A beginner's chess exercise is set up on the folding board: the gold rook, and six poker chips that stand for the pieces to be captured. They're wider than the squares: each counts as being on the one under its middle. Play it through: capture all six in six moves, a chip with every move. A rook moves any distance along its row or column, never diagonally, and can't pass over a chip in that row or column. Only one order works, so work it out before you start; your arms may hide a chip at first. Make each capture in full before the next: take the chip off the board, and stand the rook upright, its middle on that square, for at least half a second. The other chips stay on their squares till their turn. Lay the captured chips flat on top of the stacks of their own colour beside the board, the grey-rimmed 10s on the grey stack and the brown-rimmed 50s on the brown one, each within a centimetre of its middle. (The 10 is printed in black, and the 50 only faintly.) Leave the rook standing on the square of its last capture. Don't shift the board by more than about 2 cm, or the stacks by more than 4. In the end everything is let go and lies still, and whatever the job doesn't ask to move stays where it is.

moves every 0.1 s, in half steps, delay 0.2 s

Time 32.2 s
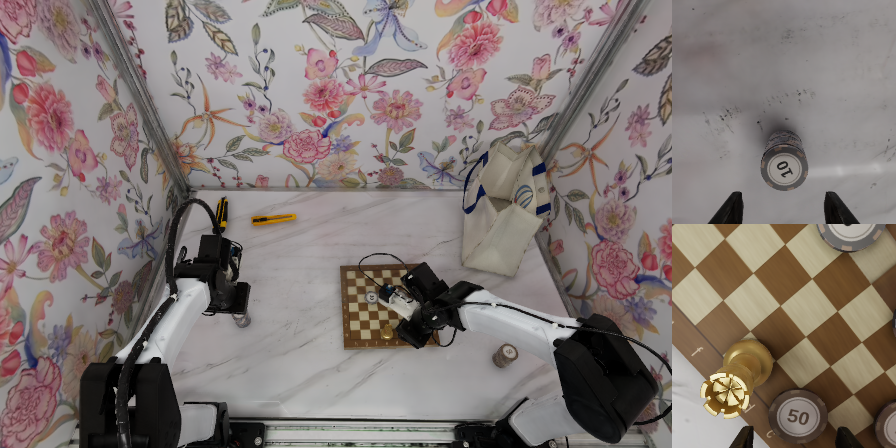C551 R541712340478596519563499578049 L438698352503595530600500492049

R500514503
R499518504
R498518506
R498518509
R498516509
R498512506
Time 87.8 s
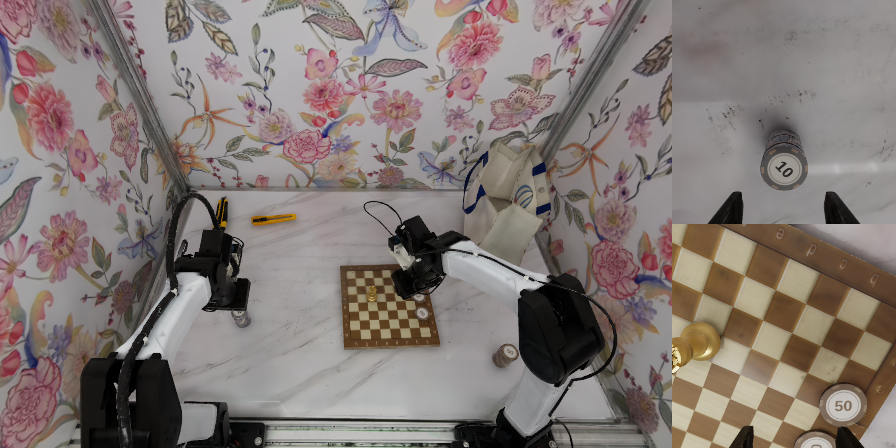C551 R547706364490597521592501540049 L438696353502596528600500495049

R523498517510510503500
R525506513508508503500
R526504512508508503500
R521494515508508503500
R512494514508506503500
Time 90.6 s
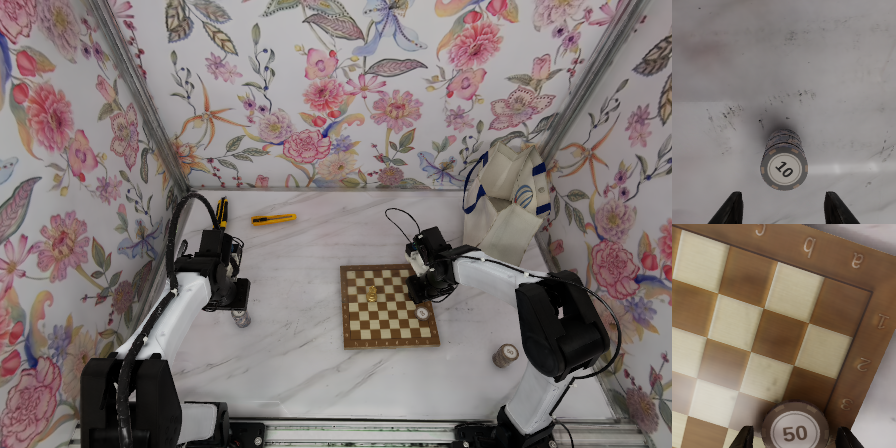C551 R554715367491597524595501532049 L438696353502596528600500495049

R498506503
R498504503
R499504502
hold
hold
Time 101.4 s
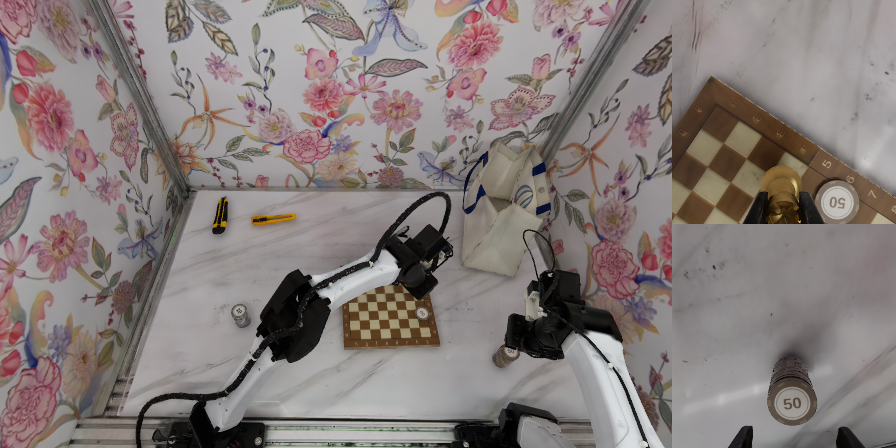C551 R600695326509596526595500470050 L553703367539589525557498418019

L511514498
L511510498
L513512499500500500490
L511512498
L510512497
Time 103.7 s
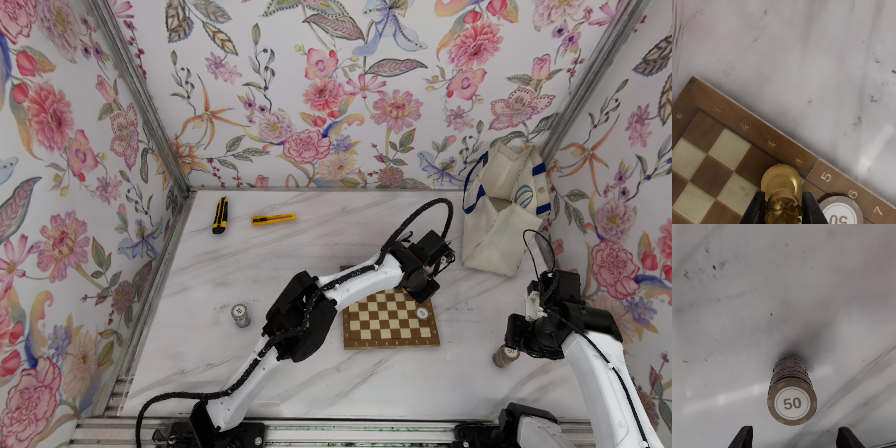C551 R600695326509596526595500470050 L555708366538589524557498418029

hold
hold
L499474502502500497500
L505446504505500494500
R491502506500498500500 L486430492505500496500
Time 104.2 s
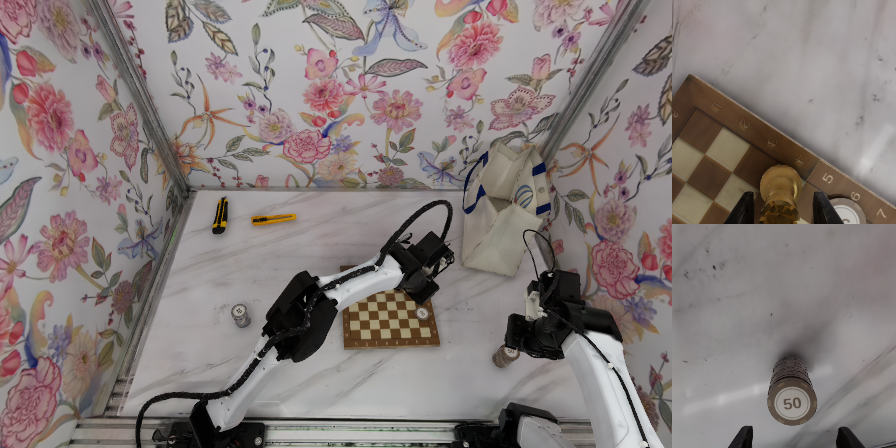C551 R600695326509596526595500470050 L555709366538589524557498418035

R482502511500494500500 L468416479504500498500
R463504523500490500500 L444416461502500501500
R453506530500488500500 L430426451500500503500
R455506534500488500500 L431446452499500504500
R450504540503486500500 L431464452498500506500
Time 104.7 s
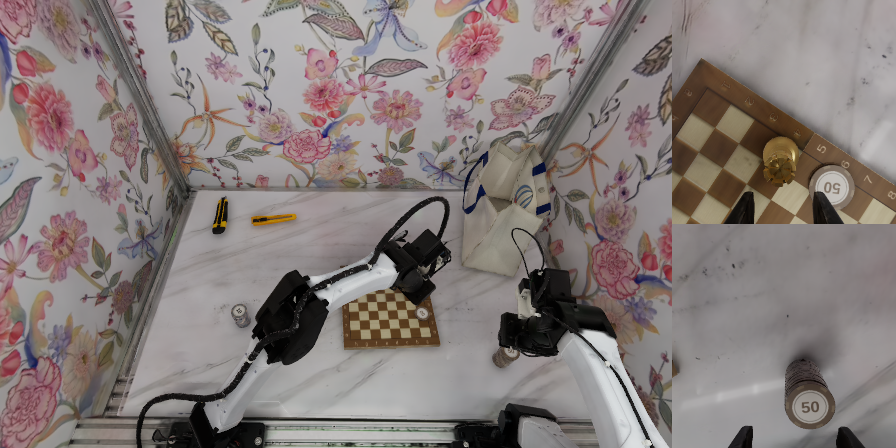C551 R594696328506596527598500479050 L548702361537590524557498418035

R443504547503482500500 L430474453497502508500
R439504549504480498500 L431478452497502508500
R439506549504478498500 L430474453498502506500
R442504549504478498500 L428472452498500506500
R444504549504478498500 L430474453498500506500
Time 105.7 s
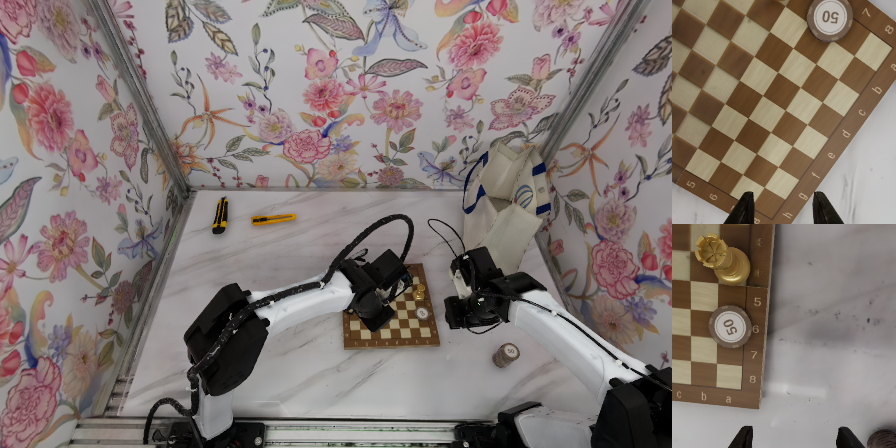C551 R568700344496596527599500515050 L520700342527595516557498418035

R442528542503472500500 L453488470
R456522532504478501500 L462488477
R468522526503482502500 L473486483500500503500
R478524523503486502500 L479486487
R481528519502488501500 L481488489
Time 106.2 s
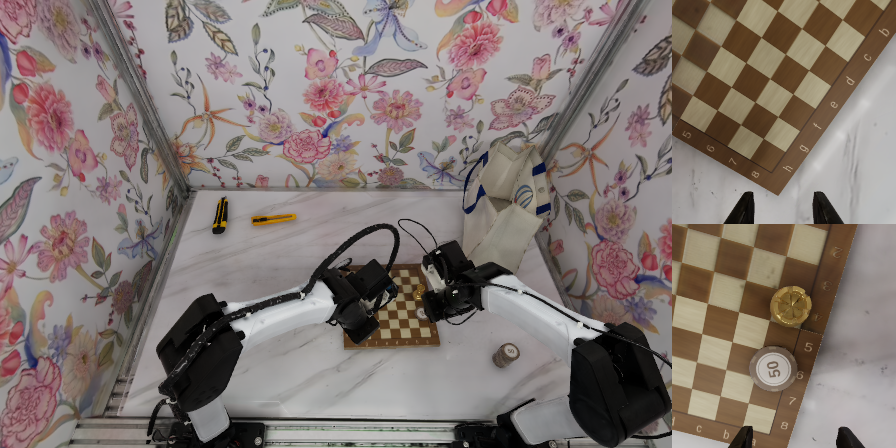C551 R559704351493596528596499529050 L513700337525596515557498418035

R482528514500490500500 L481488489
R486526509499490502500 L484486491
R488526506497492500500 L486484492
R492526504497494500500 L489484495
R494528501 L491484496
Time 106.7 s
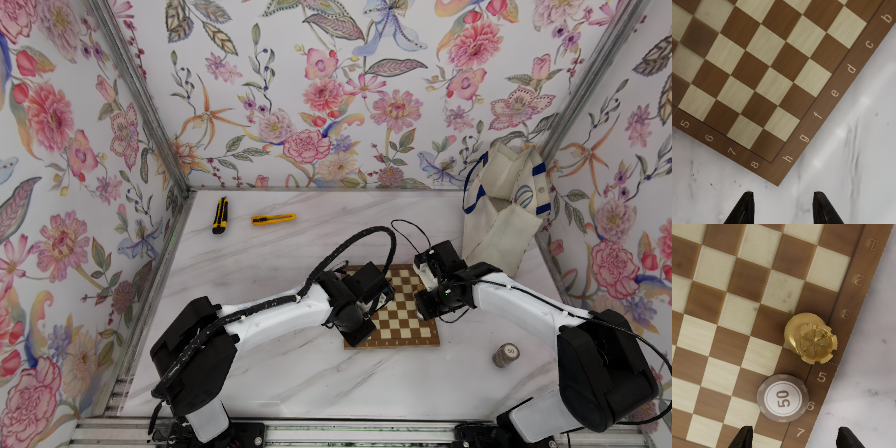C551 R556708354491595529594499534050 L511700335524596515557498418035

R496528499 L491486496
R496526495 L491486496
R500524490496496499500 L491488496
R501522488494496498500 L492494497
R502522487494496498500 L494500498
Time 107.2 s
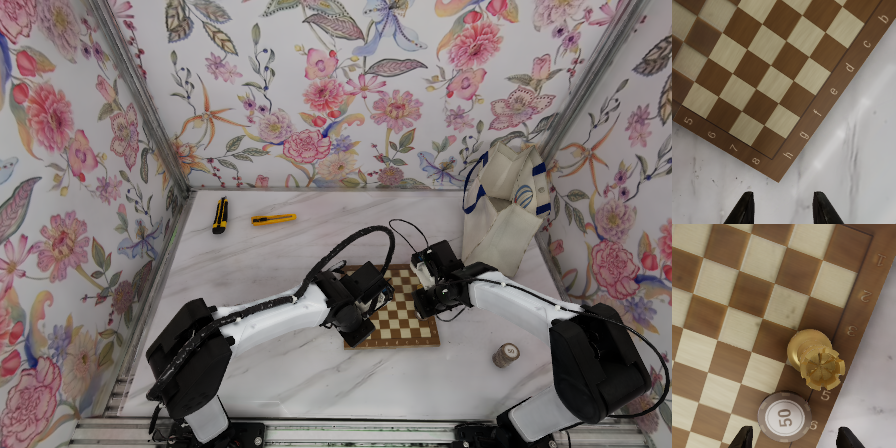C551 R555709356490595530594499535050 L511699335525596516557499418035

R502520487494496498500 L497502498
R502520487494498498500
R502518487494498498500
R502512491
R501506496
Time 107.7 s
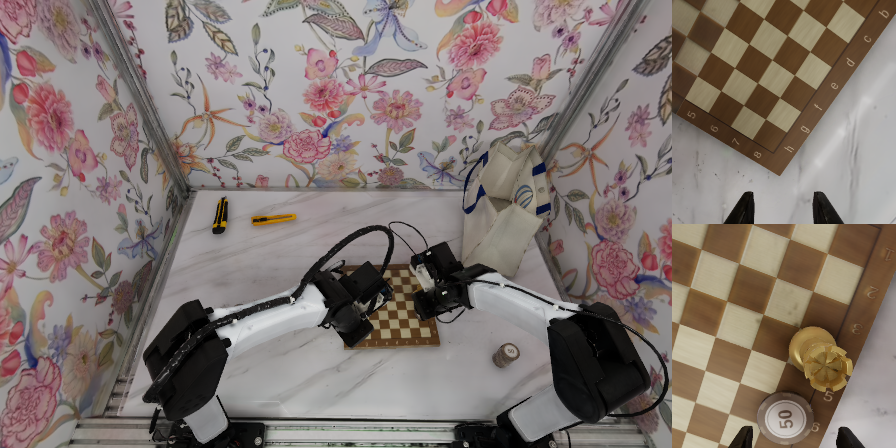C551 R555711355490595529593499536050 L510698335524596515557499418035

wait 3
R497508500
R496514502
R496518502
R496516502
R495514504
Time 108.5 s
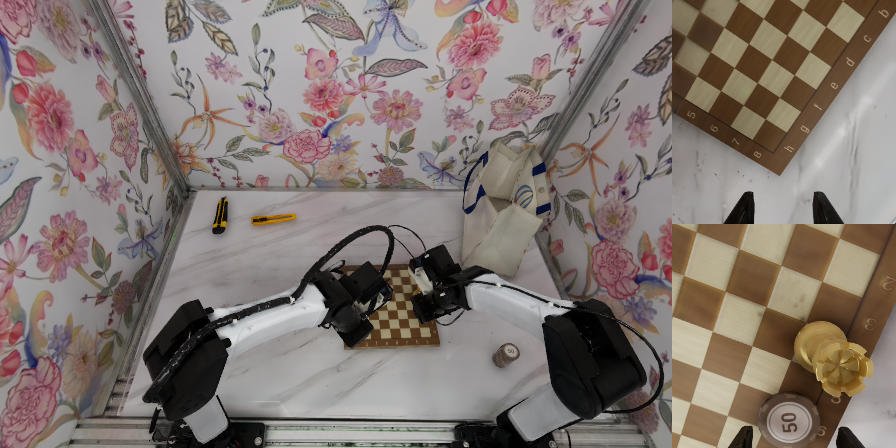C551 R555713354490596527593499537050 L510698335524596515557499418035

R494514505
R495510506
R498508506
R499504504
R500504503
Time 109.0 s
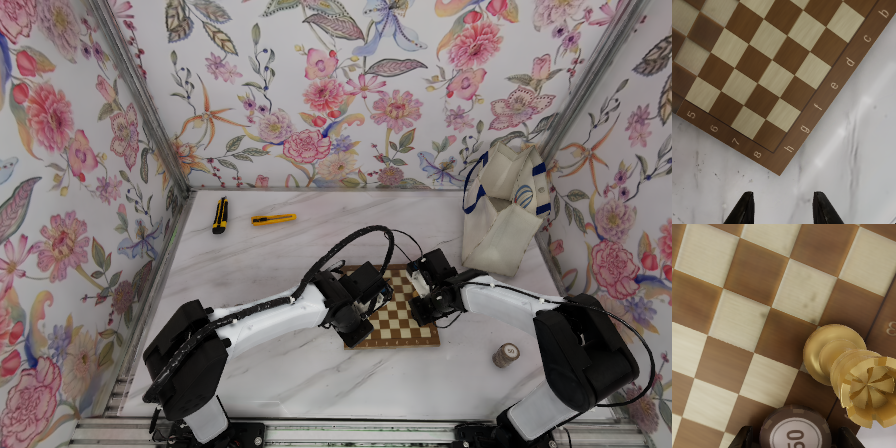C551 R554717354490596527593499538050 L510698335524596515557499418035

hold
hold
hold
R500502503500502500479
R500500503500502500479
R503500502500502500488
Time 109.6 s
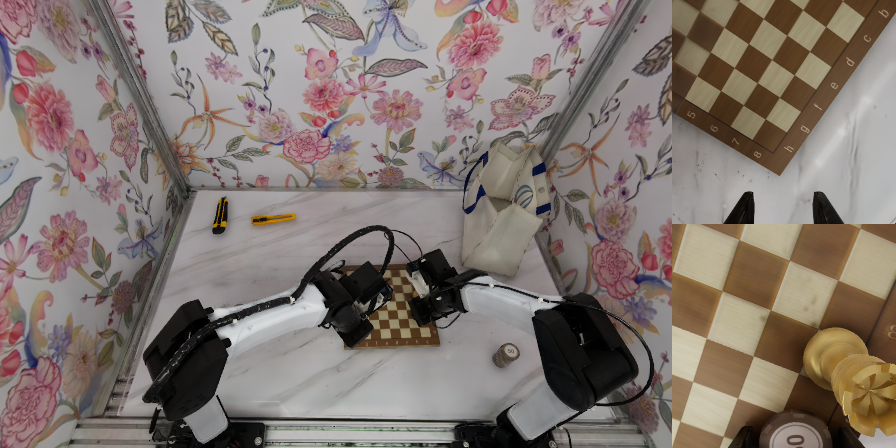C551 R554717354489596527593500538041 L510698335524596515557499418035

R503500502500502500491
R503500502500502500491
R504500501500502500491
R503500502
hold
R497482508504500501490
R493464517508500503490
R498444513508504503490
R502426511508506503490
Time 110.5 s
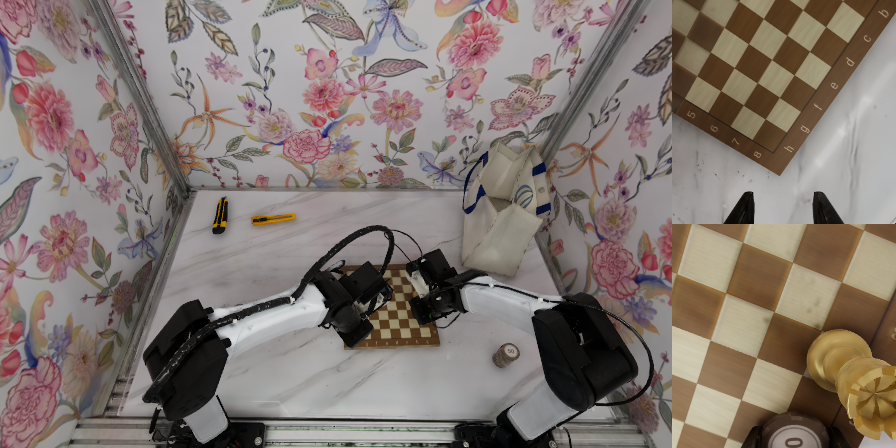C551 R554717354489596527593500537038 L510698335524596515557499418035

R521410495506514502490
R539404481506520502490
R541422478503520500490
R554438468500524500490 L506500505
R562452459498528499490 L514500511
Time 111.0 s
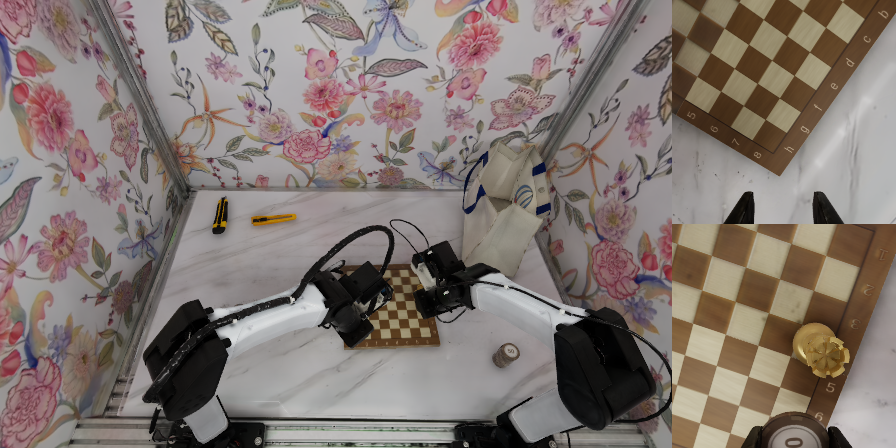C551 R557705354489594531595501530038 L510698335524596516557499418035

R570454452498532499490 L519500514
R577464442498534499490 L541498528501500498500
R581474438496536499490 L558496540502500497500
R574484440494532498490 L562494543504500495500
R571484441494532498490 L567496547505500494500
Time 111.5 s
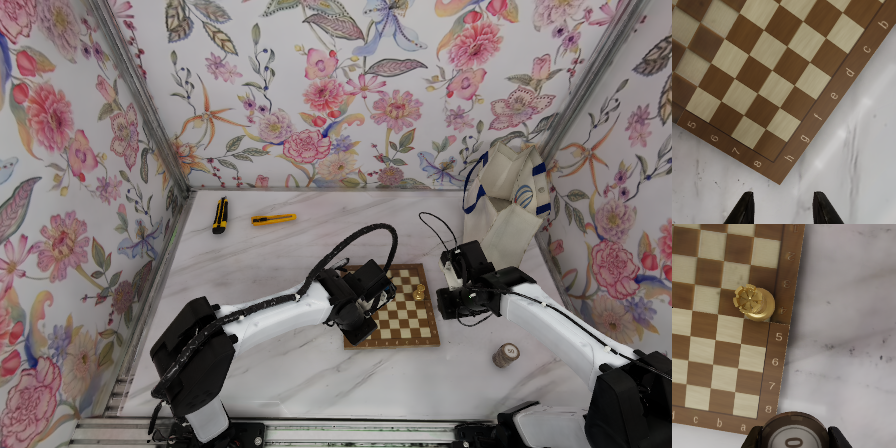C551 R569698347495594533599502511038 L514698338525596516557499418035

R568486441494530498490 L570496549504500491500
R572486439494532498490 L580496556504500491500
R552490454495522496490 L559496541503500492500
R550492452495520496490 L559496541503500492500
R555494449495520496490 L561498542503500492500
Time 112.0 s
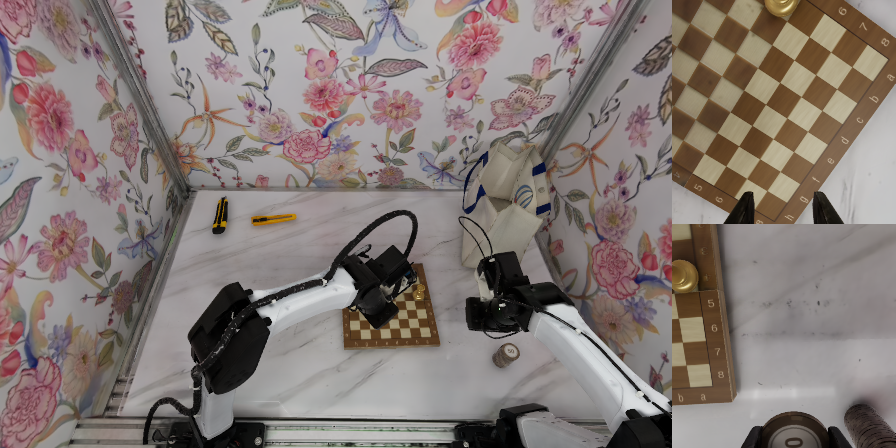C551 R582695338502595531599502489038 L528698347529594519557499418035

R569492439496524499490 L575498553504500491500
R550490452497516498490 L553504539502500494500
R535494459496508499490 L553506536502500494500
R526500462496502499490 L558506540502500494500
R531502461496504499490 L567506547503500492500
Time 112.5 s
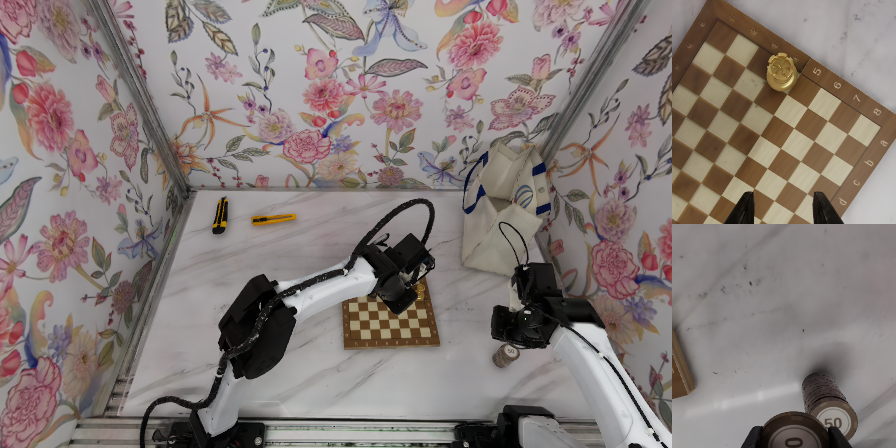C551 R593695331508595529596500474038 L538697354533592522557499418035

R525500466 L553510536
R513500475 L537516527
R504502481499492502490 L529518521497500500500
R501502486499492502490 L526520519
R498502489499494502490 L521522515497498500500
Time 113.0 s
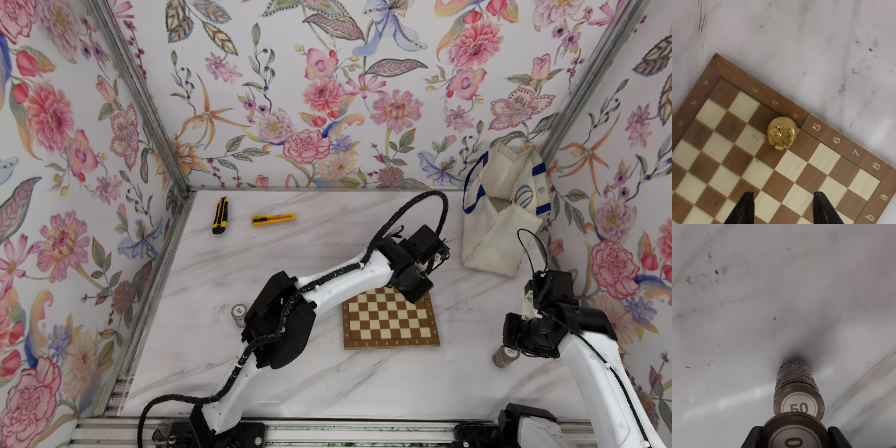C551 R599696326510596527595499469038 L549697362538589525556499417035

R497500490499494502490 L519522514
R497500490 L516520512
R499498492 L514520511
R496498492 L511524508
R496498492 L510528507
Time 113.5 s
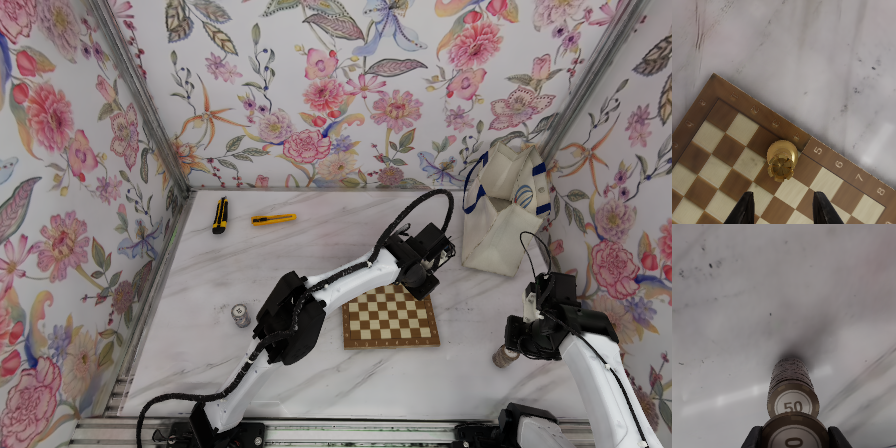C551 R600697326510596526595499470038 L553699365538589526556500417035

R495498494 L506526505
R495498494 L506520505
R495496494 L506512505
R496496495 L506510505
R498498496 L506510505
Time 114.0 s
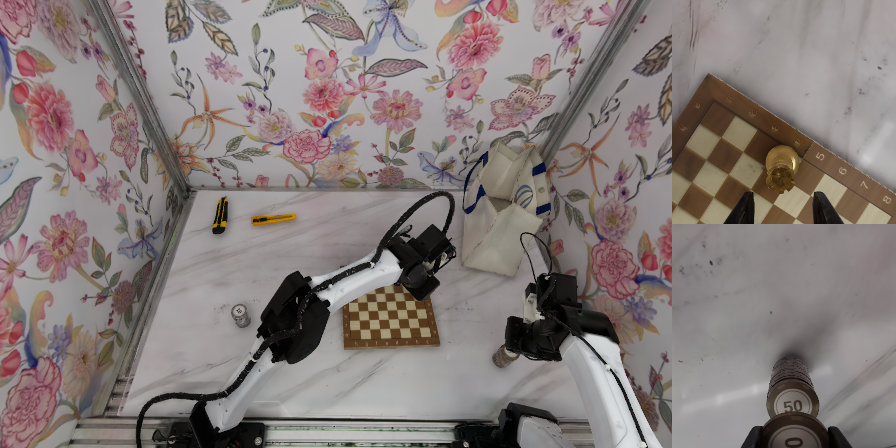C551 R599696325509596527596499471038 L553701365537589525556499417035

L506510505
L505508504
L503508502
hold
hold
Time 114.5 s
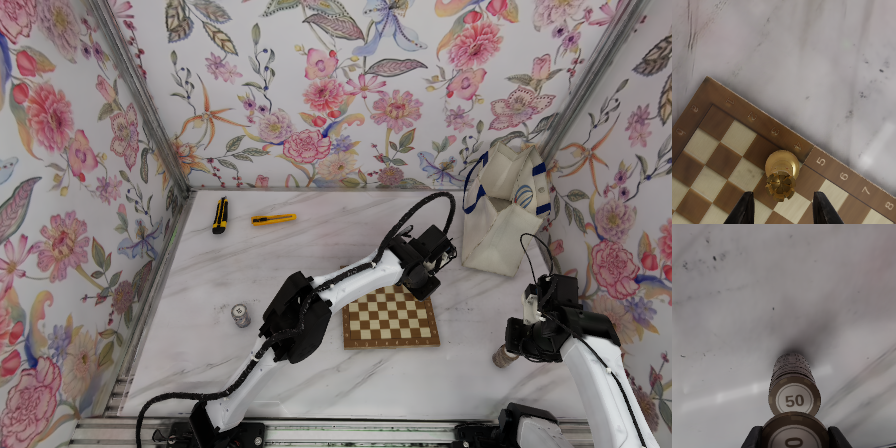C551 R599696325508596526596500472038 L554703366537589525557499418035

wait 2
R503514502 L500510500
R502524504 L500516503
R502524504 L502518504
R503522510 L502522504
R502518514 L505522504
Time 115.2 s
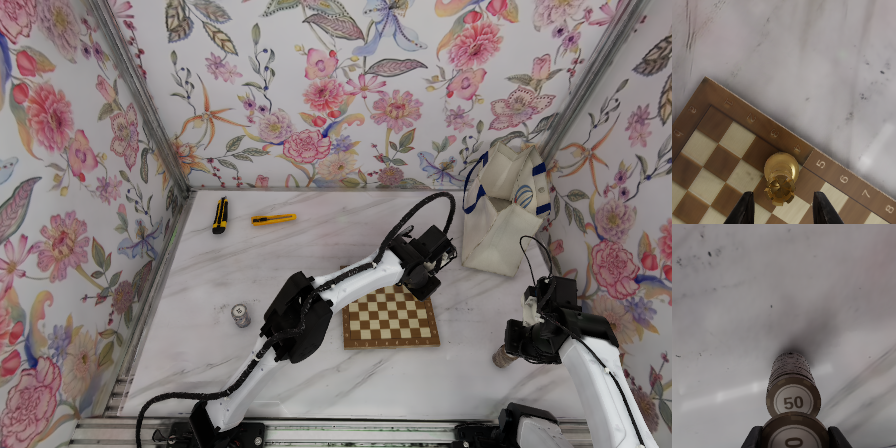C551 R599699324508597525596499471038 L554704366537590524557499418035

R503520512 L506518505
R503520512 L506520505
R503516512 L505522504
R502516511 L503522502
R503516510 L502518501
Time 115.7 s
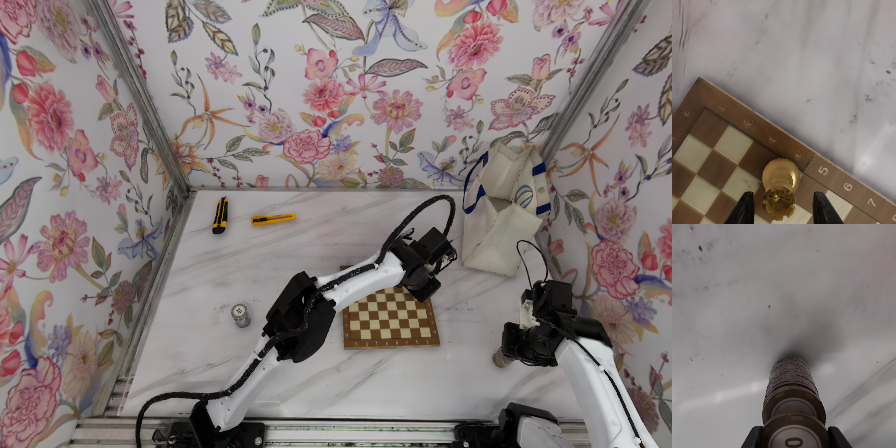C551 R599703324508596525596499471038 L555706366537590524557499418035

R501512508 L502516501
R501506508 L498516499
R501502508 L498516499
R501502508 L497516498
R501502506 L497514498
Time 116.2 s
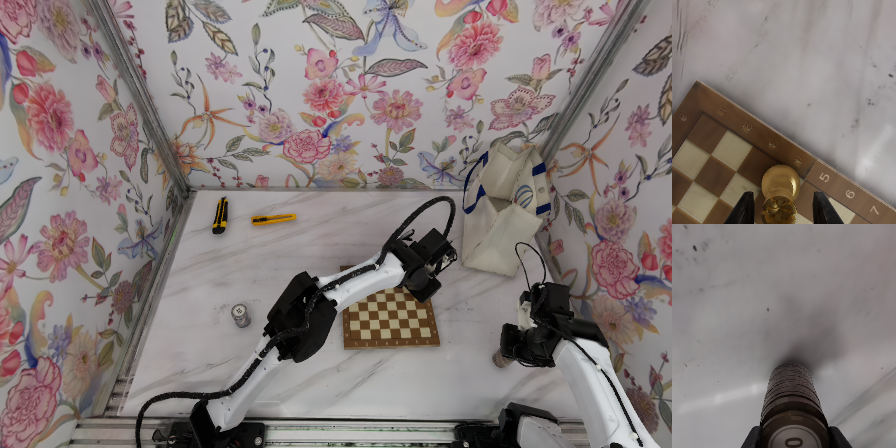C551 R599704325508596526596499471038 L556707366538589525557499418035

R501502506 L497512498
R499502504 L500506500
hold
hold
hold
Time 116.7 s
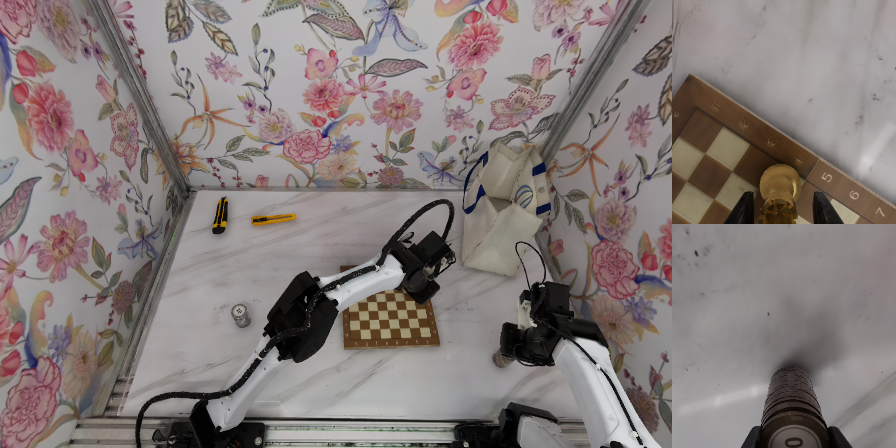C551 R600704326508596526596500471038 L555709366537589524557499418035

hold
hold
R500500500500500500514 L498500499500500500473
R501500498500500500512 L498500499500500500473
R500500500500500500509 L498500499500500500487
L498500499500500500491
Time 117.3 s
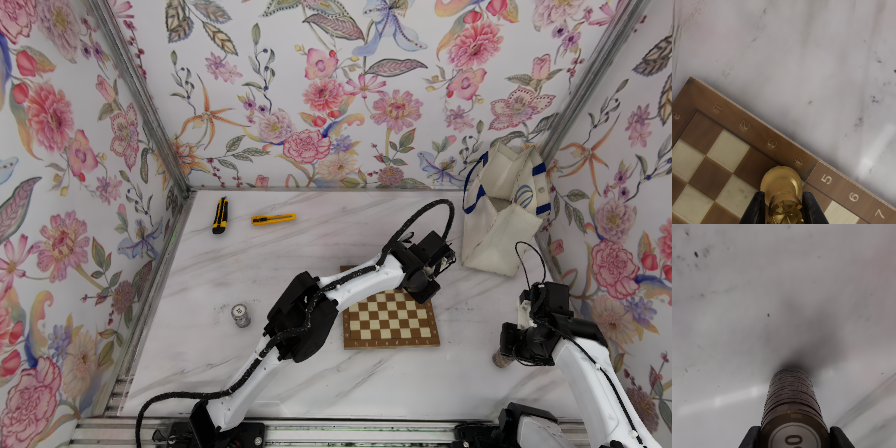C551 R600705326508596527596500471050 L556709366538589525557499418019

L498500499500500500491
L498500499500500500491
R501492498 L503476502504500495490
R500484500 L508450506506500492490
R500464500 L506432495506502492490
R500446500 L506416482506504492490
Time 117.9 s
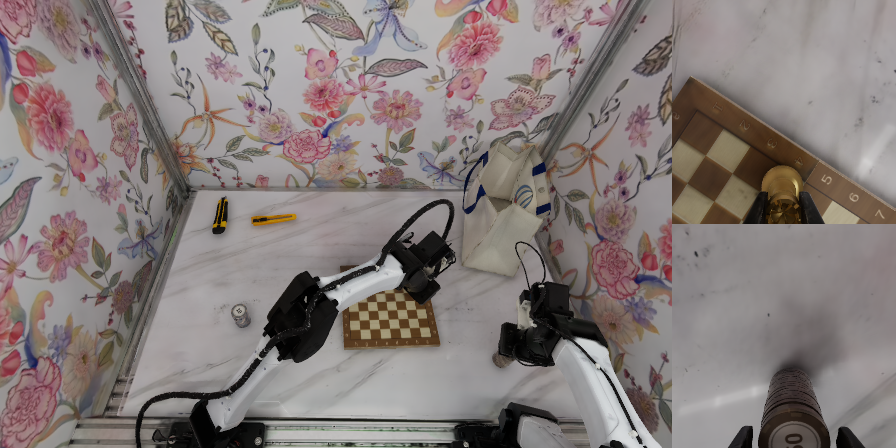C551 R600705325508596526596500471050 L556709366538589525557499418019

R502434504 L504408458508508493490
R500438500 L501402438509510492490
R498458493 L501416444509508492490
R497476490 L503450452509508494490
R499486492 L505478469509504494490
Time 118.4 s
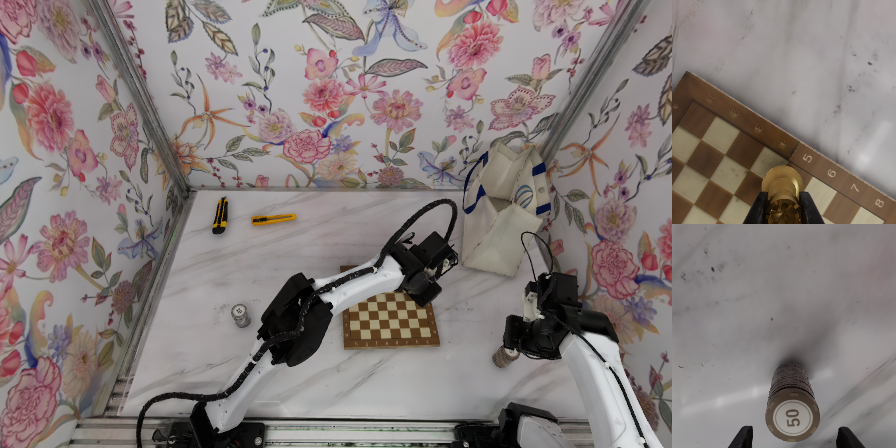C551 R600696327509596527596500471050 L555702358539589523553499415019

R500488497 L504488478508502496490
R500486500 L505486494509502494490
R500486503 L513474502512500491490
R500488503 L512472507512500491490
R500490503 L511472508510500493490
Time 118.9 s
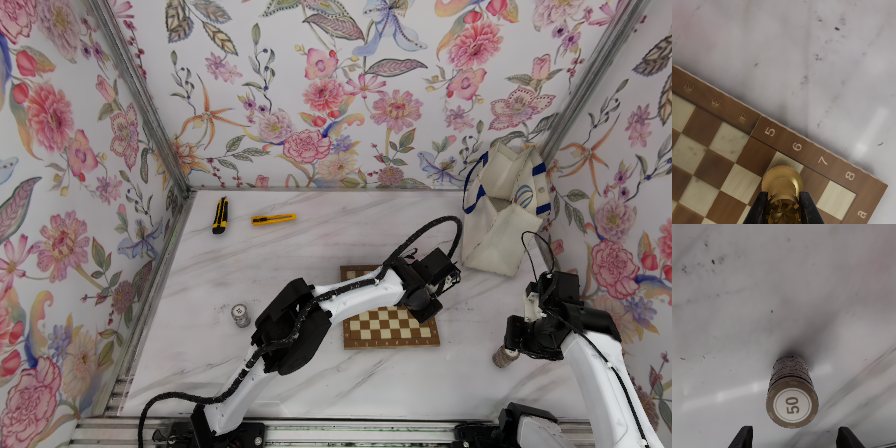C551 R600695325508596526596500471050 L554707353538590521551499414019

R500496500 L510474507510500493490
L508478506509500494490
L504484505507500498490
L504486505507500498490
L504488505507500498490
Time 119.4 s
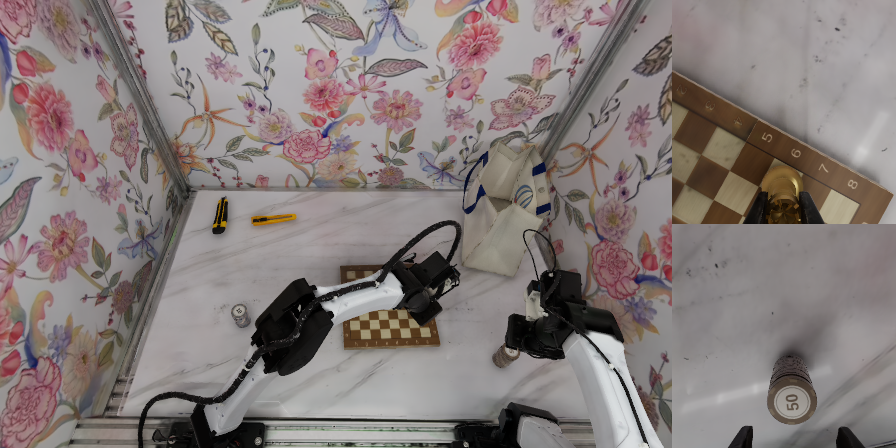C551 R600694326508596526596500471050 L555709353539589522550499414019

L505488504507500498490
L504486505506500499490
L504486505506500499490
L504486505506500499490
L504488505506500499490
L504486505506500499490
L504488505
L504488505
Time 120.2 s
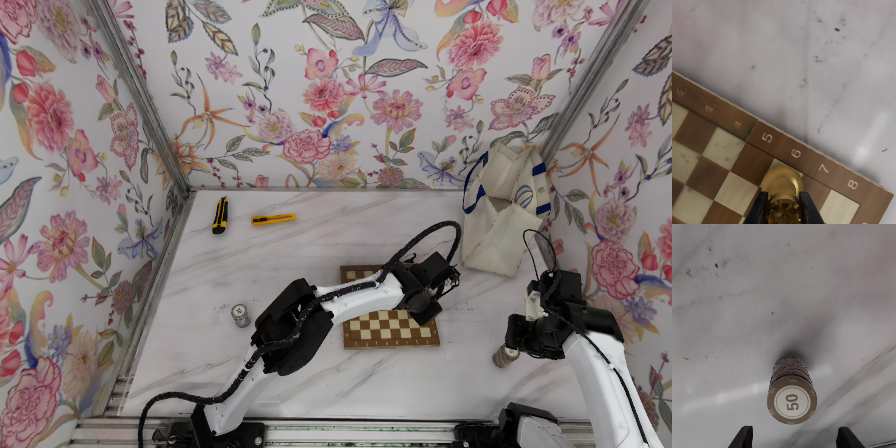C551 R600694326508596526596500471050 L555709353539589522550499414019

L504488505
L504488505
L504488505
L505488506
L505490506
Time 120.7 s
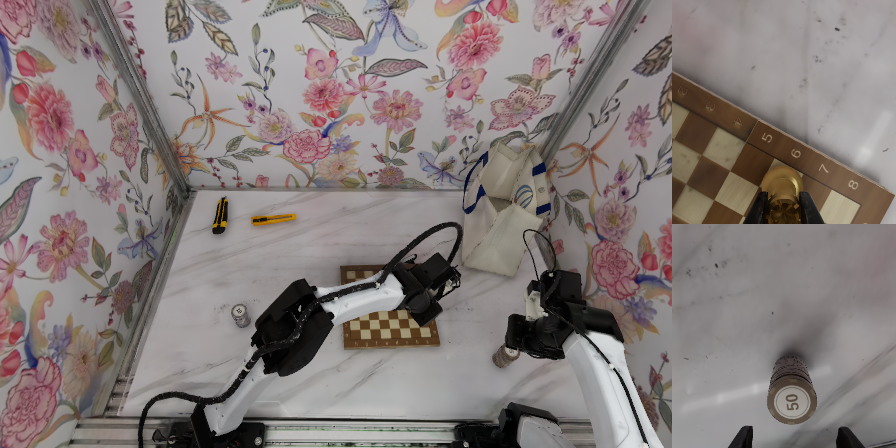C551 R600694326508596526596500471050 L555709353539589523550501413019

L505492504
hold
L500502500498500499518
L500502497498500499518
L500502497498500499513
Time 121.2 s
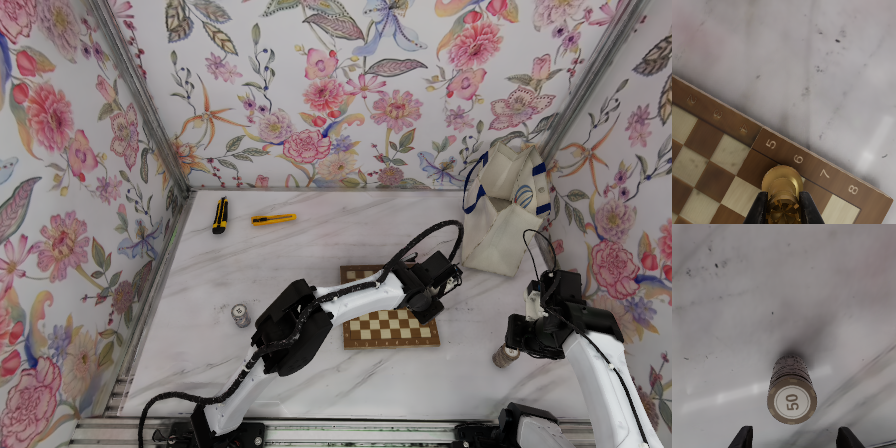C551 R600694326508596526596500471050 L556707354540588525550501414022

L500504497
L498504496
L498504496
L503478500500500497513
L508450503502500494513
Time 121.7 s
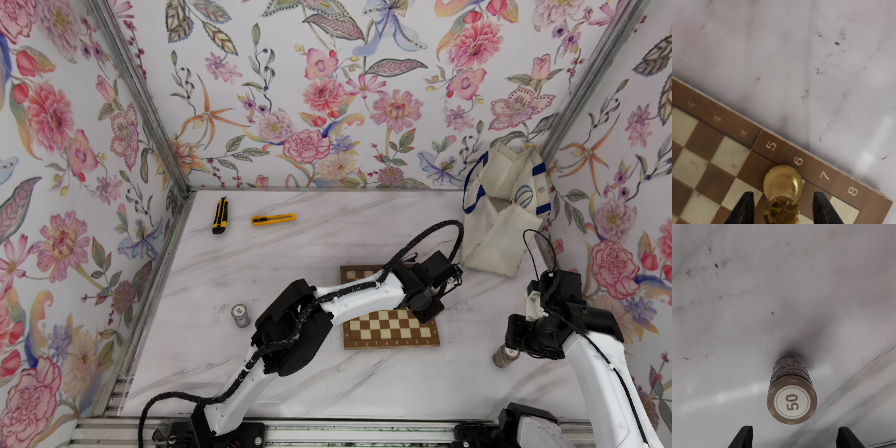C551 R600694326508596526596500471050 L556707354541588525550501414035

L497422498502500494507
L486398489
L471412481
L468434479499500502500
L471464479
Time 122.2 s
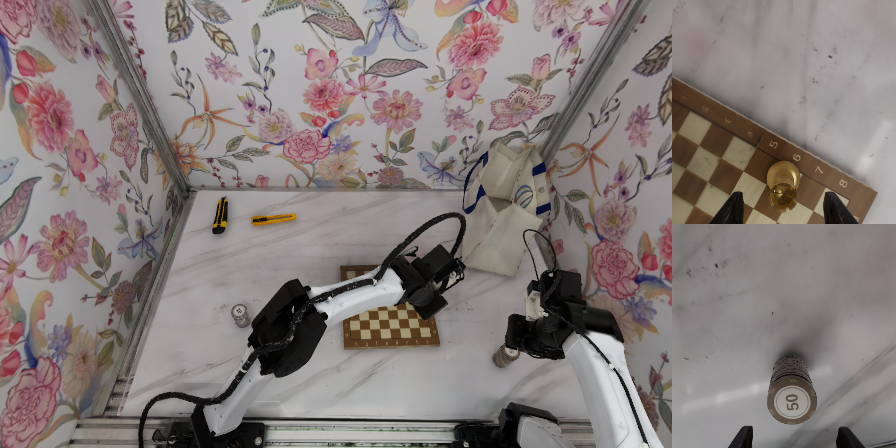C551 R600694326508596527596500471050 L556697353543586527550502414048

L468492479494500508500
L467504481493500510500
L470502483494500508500
L475494484495500506500
L476492482496500505500
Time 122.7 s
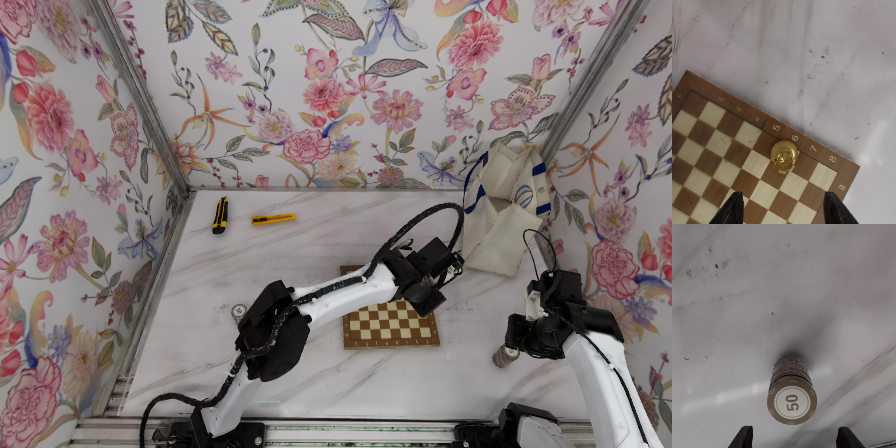C551 R600694326508596527596500471050 L552692351542587526550502414048

L476494482496500505500
L476496485496500505500
L483498490
L486498492
L487498491
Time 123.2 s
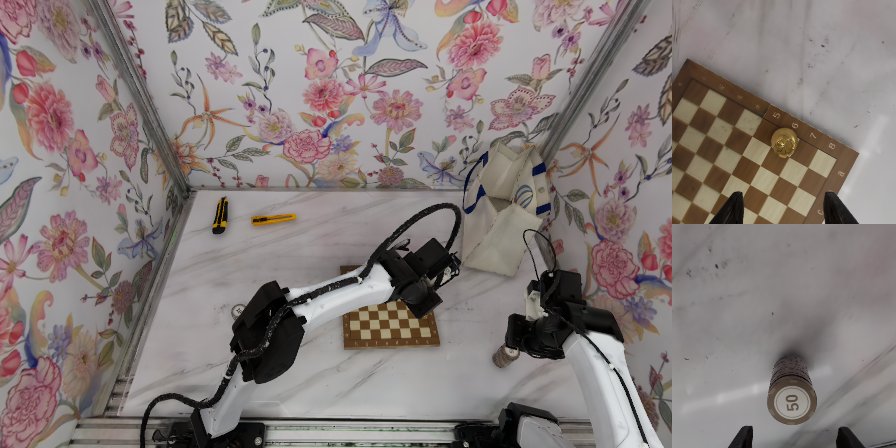C551 R600694326508596527596500471050 L550691350541587526550502414048

L487498491
L489498492
L490498493
L494498495
L495500496
hold
